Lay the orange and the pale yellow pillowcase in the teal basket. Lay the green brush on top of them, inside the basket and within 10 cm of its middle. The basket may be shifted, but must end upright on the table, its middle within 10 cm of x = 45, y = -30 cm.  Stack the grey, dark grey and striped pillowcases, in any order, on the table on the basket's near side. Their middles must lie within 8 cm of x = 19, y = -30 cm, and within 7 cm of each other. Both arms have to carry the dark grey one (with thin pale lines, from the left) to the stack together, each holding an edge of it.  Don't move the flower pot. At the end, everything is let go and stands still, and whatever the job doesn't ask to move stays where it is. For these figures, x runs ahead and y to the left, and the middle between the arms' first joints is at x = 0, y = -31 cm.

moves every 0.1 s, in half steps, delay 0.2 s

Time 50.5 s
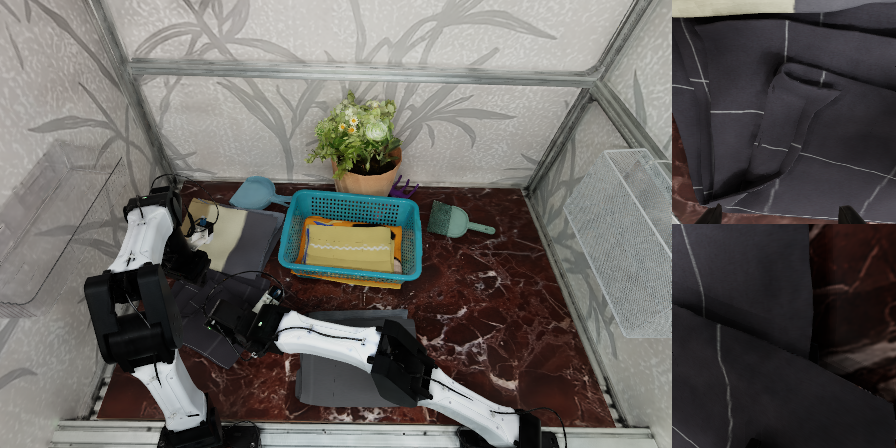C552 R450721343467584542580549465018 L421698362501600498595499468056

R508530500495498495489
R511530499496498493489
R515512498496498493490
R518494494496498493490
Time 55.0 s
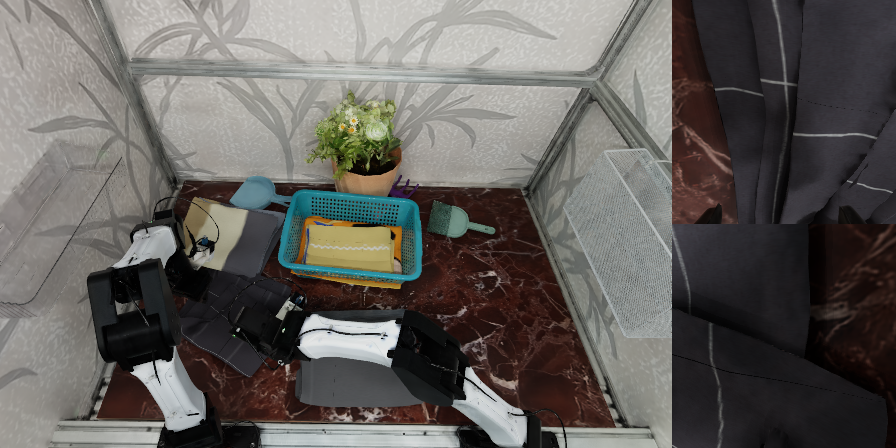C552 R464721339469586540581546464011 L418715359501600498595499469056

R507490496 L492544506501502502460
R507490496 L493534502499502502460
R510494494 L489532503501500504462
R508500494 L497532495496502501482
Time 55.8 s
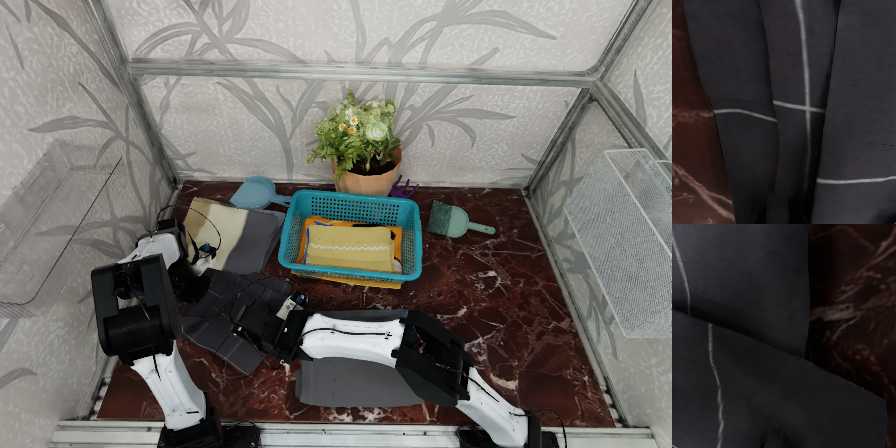C552 R464719339468585541580548464011 L417721360499600500595501469009

R510512494 L504492493
R505498495 L507480489494500498492
R499480496 L506470491
R484454500 L514448487
R470428505 L521428483
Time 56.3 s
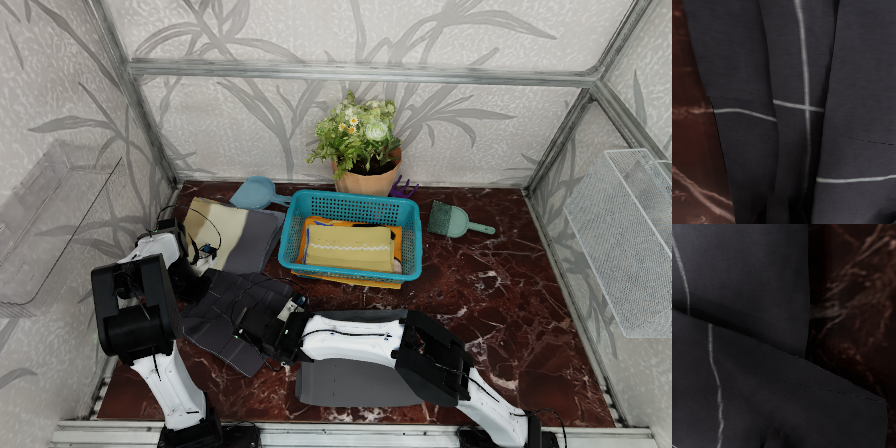C552 R465720338469586541581546464011 L418721359501600498595499468009

R467412502 L522406479
R472418495 L522398473
R490468489 L514426479
R499502489495498495490 L508456486
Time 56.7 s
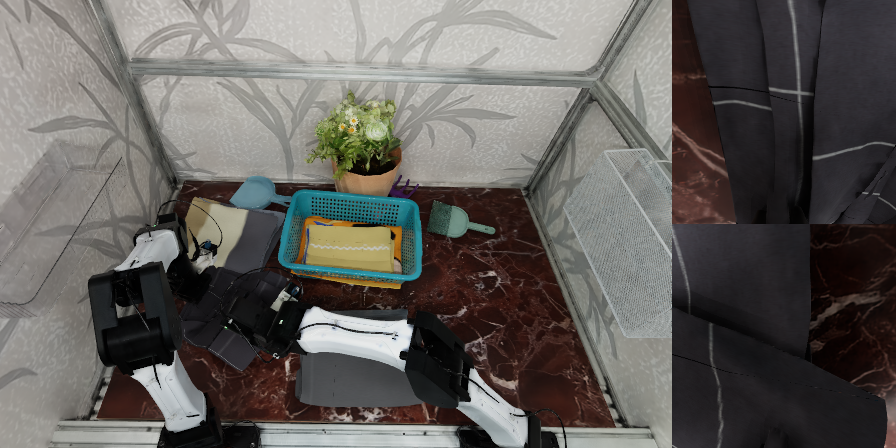C552 R462707338467585542580549465011 L420713357500600498595500467009

R500524494495498495490 L504478491
R495524497 L503486497
R492522500 L502486501
R490522499 L502486501
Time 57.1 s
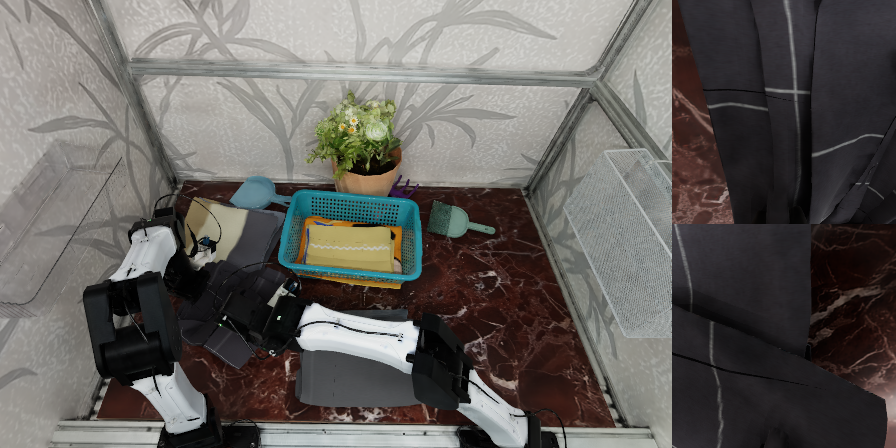C552 R462702337468585542581547465011 L421707354500600497595499468009

R489522501 L501486502
R491520502 L501488502
R491516502 L501490504
R491508502 L501494504
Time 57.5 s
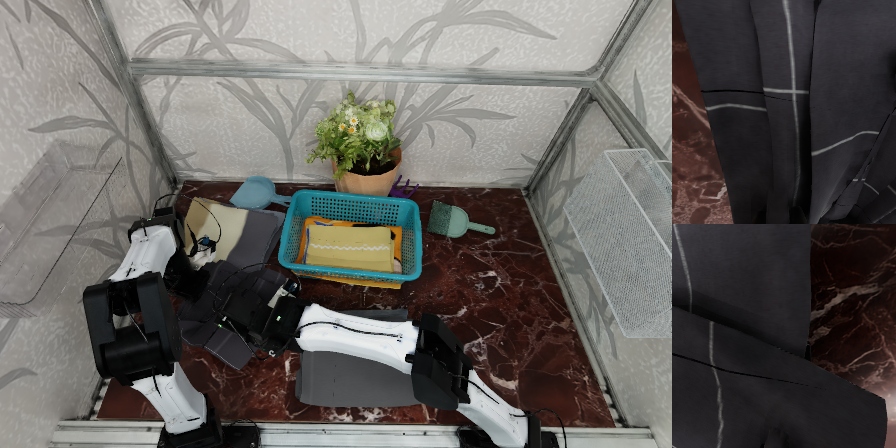C552 R462703337469586541581546465011 L421706354500600497595499468009

R491498504 L501496504
R491492504 L501498504
R493492502 L501500504
R496496501 L499500504
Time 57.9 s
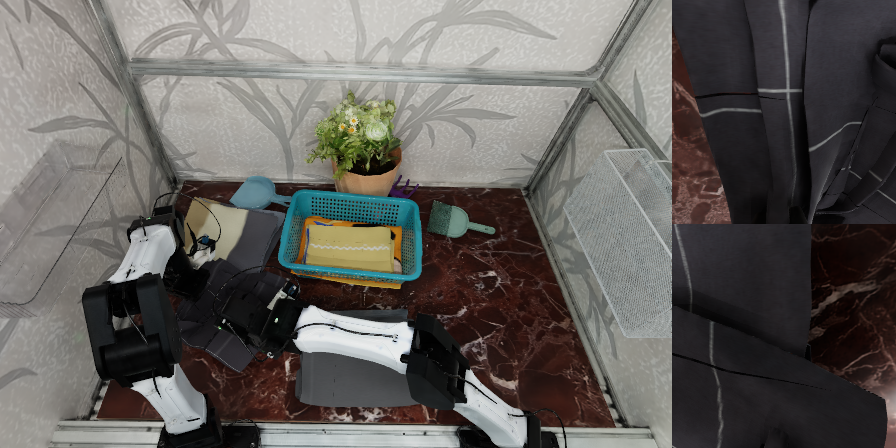C552 R462705336470586541582546464011 L422705354500600497595499469009

L499500504
L499500504
hold
hold
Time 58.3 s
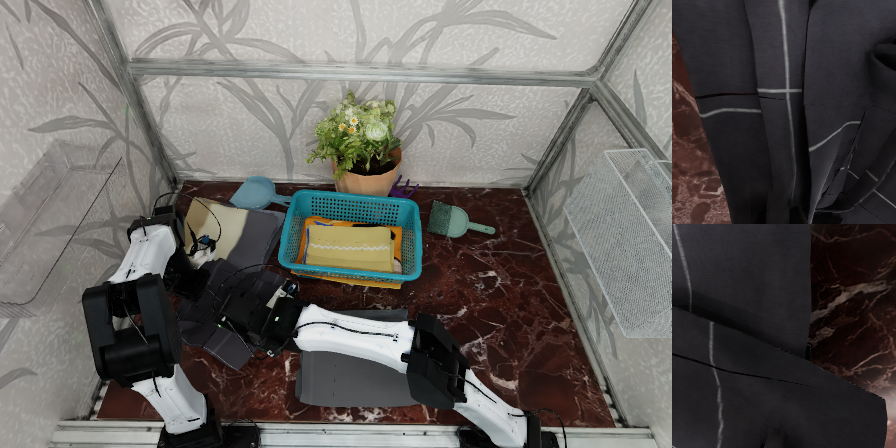C552 R461705337468586541581547464011 L422705354500600497595499469009

R512492485 L512492485
R527484470501496498490 L523484469500496500492
R551468441501494498490 L544470435500494500492
R565432418501490502490 L562466407497490497492
R574402414503488511490 L580468393493488496492
R578394423505488514490 L591472398490484497492
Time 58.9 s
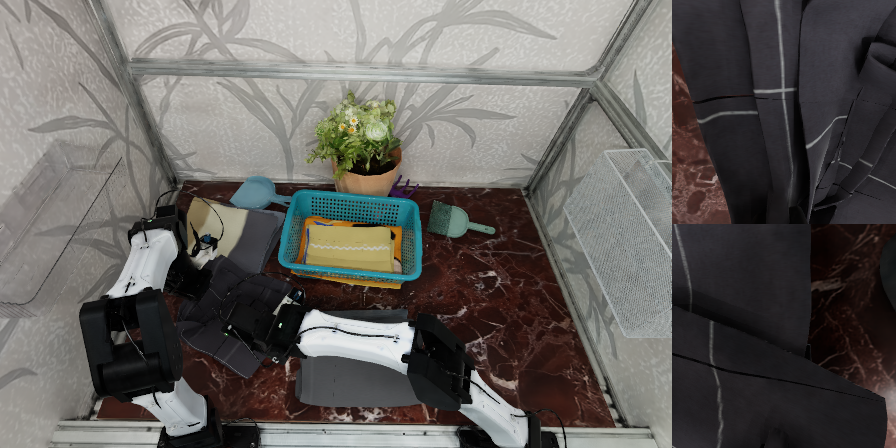C552 R467709333473588538584541465011 L426700351499600502595502469009

R598420449502486507490 L606488420490480497492
R612450467499482498490 L611500438488474497492
R624476483498478491490 L613512455488470497492
R629484497497476487490 L614516468490466499492
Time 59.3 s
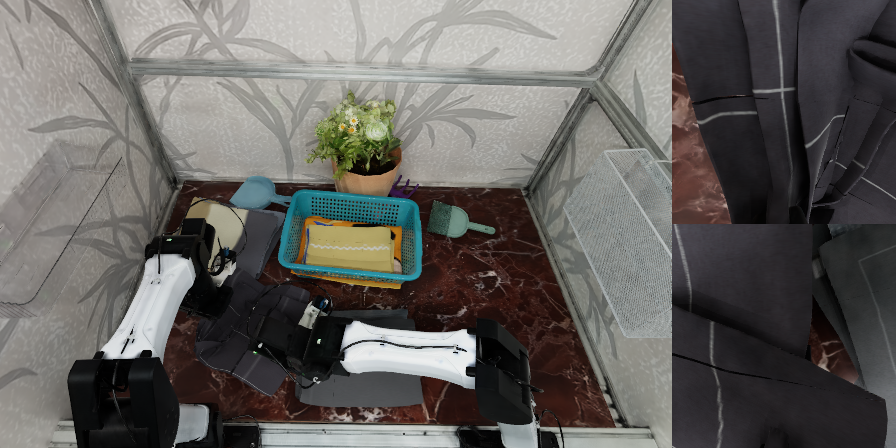C552 R482697322469587537585543469011 L442693337499600503596501471009

R629484503497474487490 L616516477492464500492
R629482505497474487490 L615516480494462500492
R637486505498474485490 L615514487494462500492
R644492505498474483490 L616512491496462501492
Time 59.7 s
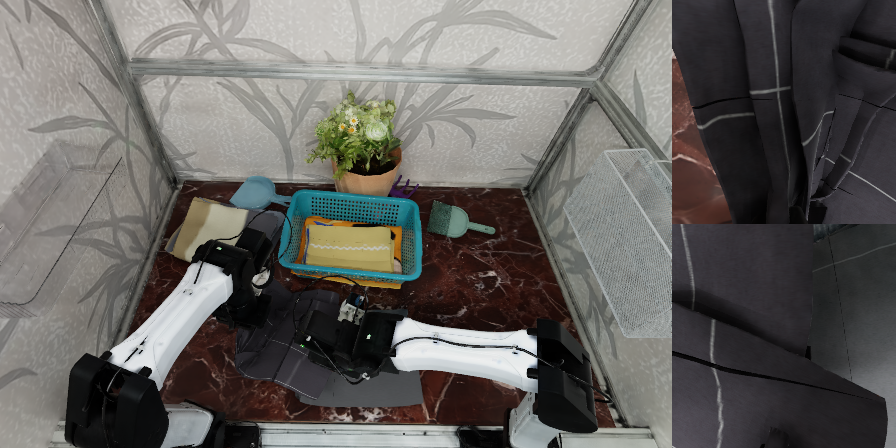C552 R502696322471590532590537476011 L462693332500600501598500478009

R648496504499474479490 L616512491495462503492
R650500502500474477490 L614514491495464505492
R620520498499478481490 L584534493495468505492
R591542493500482484490 L555554496495474505492
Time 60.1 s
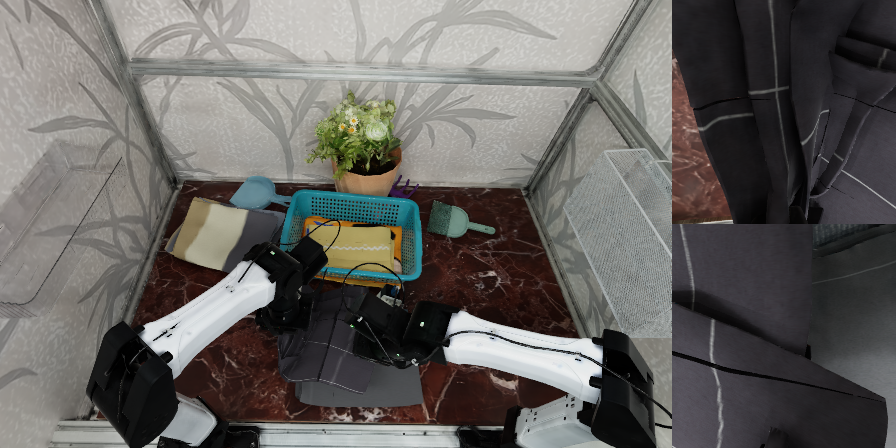C552 R522694324473592528594532484011 L483693330502600501599499489009

R559564489499486487490 L513576497494480507492
R539572492500490492490 L487590501496486509492
R528562497502492499490 L476594504496490509492
R522554502503496503490 L473588509498494506492
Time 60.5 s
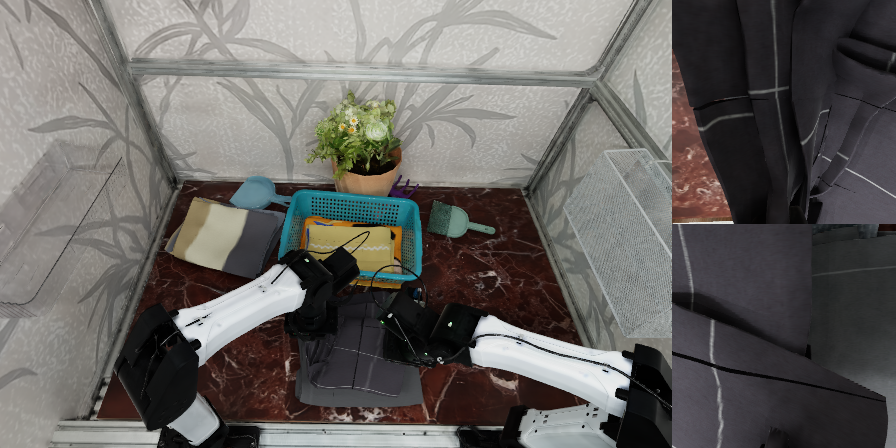C552 R536702324480595525597523490011 L494698328503600499600497498009

R515538504505498505490 L476572512500496506492
R512526503505498505490 L479558511
R506510502505496505527 L485540509500500506530
R504500501503496503527 L486532507498500506530
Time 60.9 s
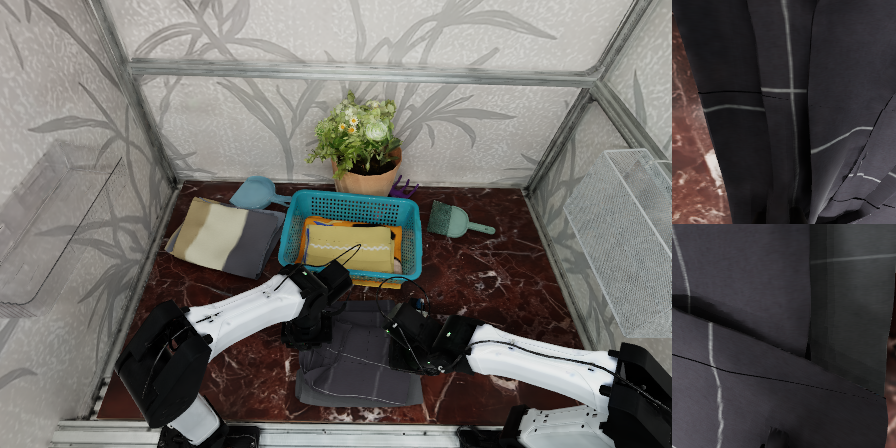C552 R540711324481595525597522491011 L491708328502600498600498502009

R504496499501498502521 L482528504498500508522
R511496499 L476530496495502511500
R511498499 L475530493493502513500
R513498499 L473528491492502514500
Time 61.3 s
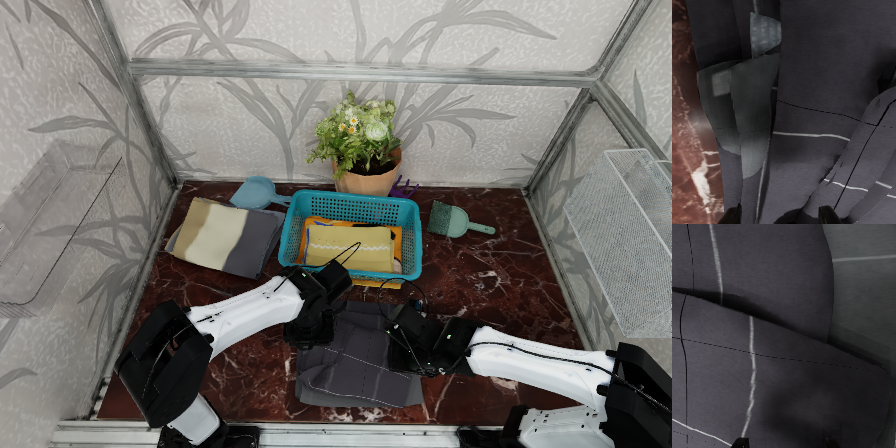C552 R539712324478594525597525493036 L493709330506600502600494502037

R513500499 L477524492493502513500
R513502497 L481516493496502509500
R511504499 L486506496498502506500
R507504498 L492502498
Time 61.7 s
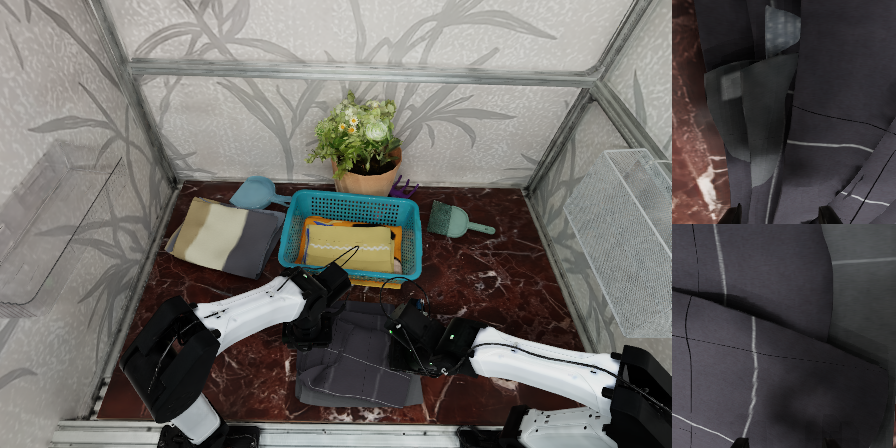C552 R539711324477594525596526493036 L491712329502600499600498503037

R506502500 L496500499
R504502499
R504502499
hold
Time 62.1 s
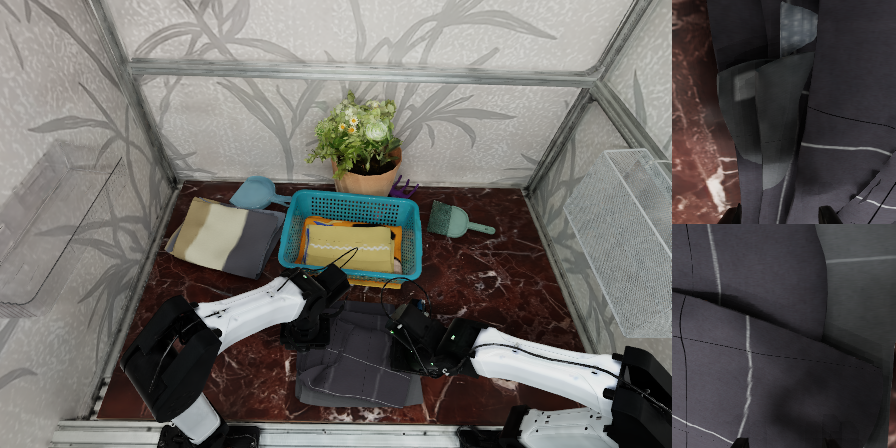C552 R540712324477594525596525493036 L490712329500600499600500502037

hold
hold
hold
hold
R503474497 L501472498
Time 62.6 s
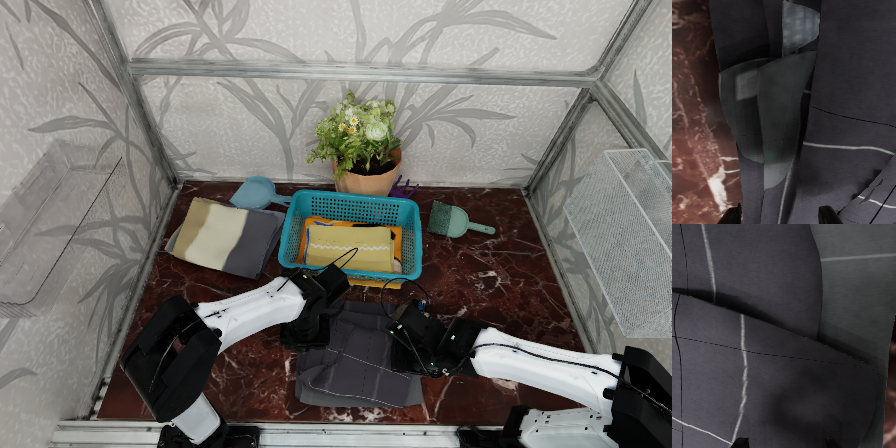C552 R540712324478594525597525493036 L489712329500600499600500502037

R506448493 L501446498
R517422507502496499500 L489420512506502500500
R525406523504490499500 L479402525514504495500
R554434555506480493500 L437420550531510494500
